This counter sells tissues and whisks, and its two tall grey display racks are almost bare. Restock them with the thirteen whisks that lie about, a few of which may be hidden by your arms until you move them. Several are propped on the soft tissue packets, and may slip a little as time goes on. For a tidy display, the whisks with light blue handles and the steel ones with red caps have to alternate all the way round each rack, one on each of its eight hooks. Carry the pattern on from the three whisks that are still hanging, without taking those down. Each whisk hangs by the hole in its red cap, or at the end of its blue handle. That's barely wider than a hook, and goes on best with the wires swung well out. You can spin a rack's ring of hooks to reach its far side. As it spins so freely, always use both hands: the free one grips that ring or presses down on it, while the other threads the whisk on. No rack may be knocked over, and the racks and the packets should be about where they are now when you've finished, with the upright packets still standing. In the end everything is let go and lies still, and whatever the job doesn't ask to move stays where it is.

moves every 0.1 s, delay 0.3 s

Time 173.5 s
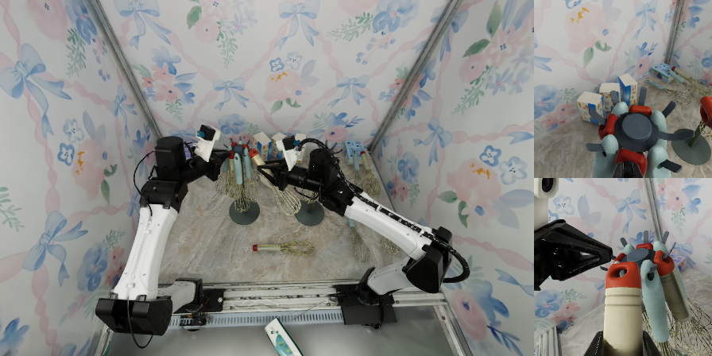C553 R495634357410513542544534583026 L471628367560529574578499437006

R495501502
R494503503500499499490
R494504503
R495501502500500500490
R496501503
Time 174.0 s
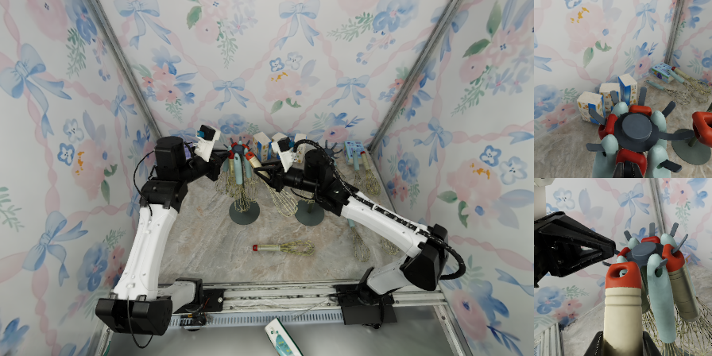C553 R493636357410515541543534583026 L471628367560529574578499437006

R496501503500500500490
R495503504
R496502504500500499490
R498500503
R499498501
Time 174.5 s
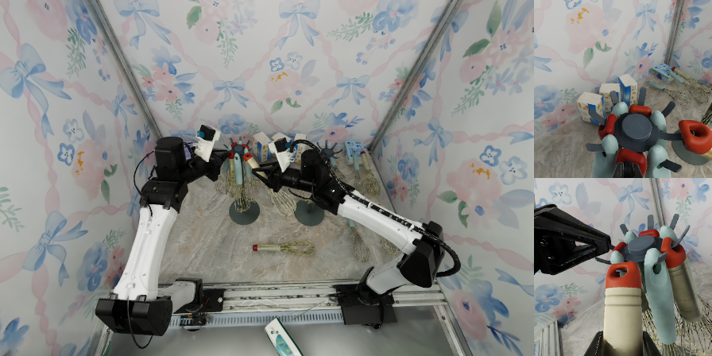C553 R491639359410516540543535583026 L471628367560529574578499437006

R500498500
R500498500
R500497500
R500498500
R500498500
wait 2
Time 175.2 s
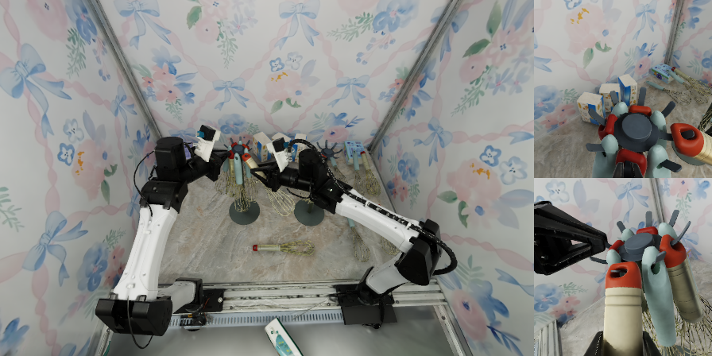C553 R490640359410517540544535583026 L471628367560529574578499437006

R497500501504505504490
R495502501507509507490
R493504503511513510490
R494505503513515513490
R494503505515513515490
R494503506517511517490
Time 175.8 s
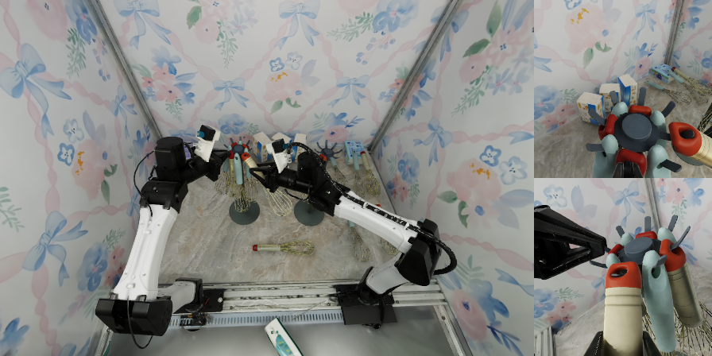C553 R490639360411515543546534582026 L471628367560529574578499437006

R494503509520507518490
R495503508521504518490
R496503507521502517490
R497502505521501516490
R500501502515501511515
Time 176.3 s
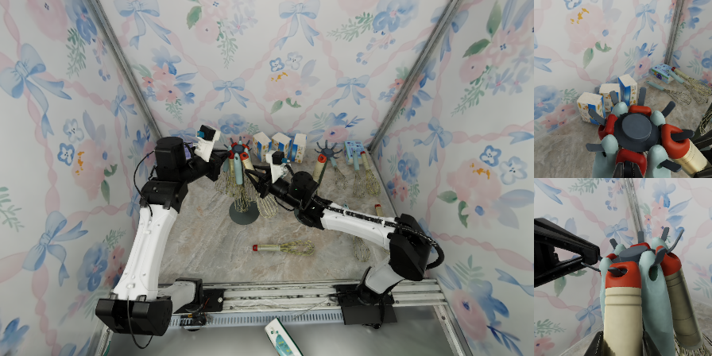C553 R486643362418489557552527581026 L471628367560529574578499437006

R502500498509500506515
R504500496505499502513
R504502497
R502507498
R502510499
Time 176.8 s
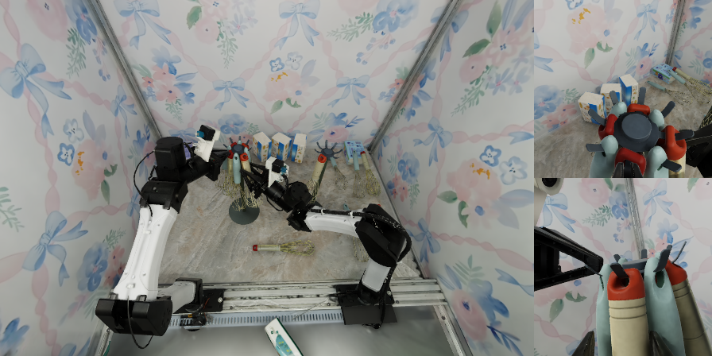C553 R483643364423466554550519584039 L471628367560529575578500438006

R512512489 L501500498
R522510479498500498500 L502500498
R522502479 L502500498
R526490474501498498500 L503500498
R527491471501496494500 L503500498
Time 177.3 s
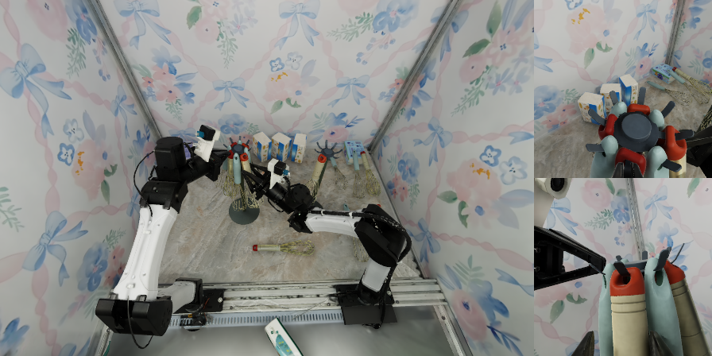C553 R484643363423464553550518585039 L471628367560529575578500438006

R523501474500496492500 L502500498
R516512479498494486500 L501501498
R510524485496492480500
R509535485493491474500 L500501498499500499514
R509538483493490472500 L500501499499500499513
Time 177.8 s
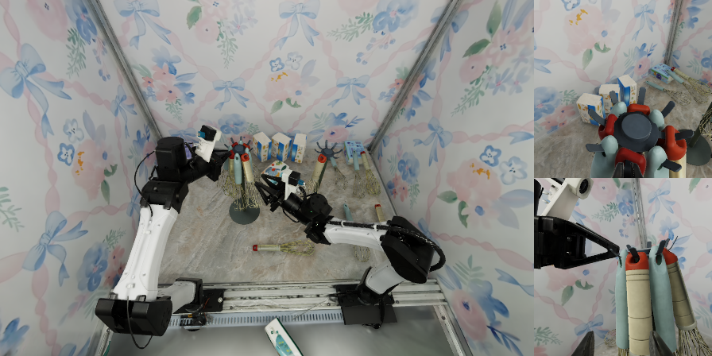C553 R496645353420469551549515586039 L471628367560529574577500437006

R509540480492489471500 L500501499499500499510
R510544480492488470500 L498501502
R510546480491489470500 L494492493502497499500
R511542480492489471500 L491481482505497499500
R508528483494491479500 L491480481505498499500
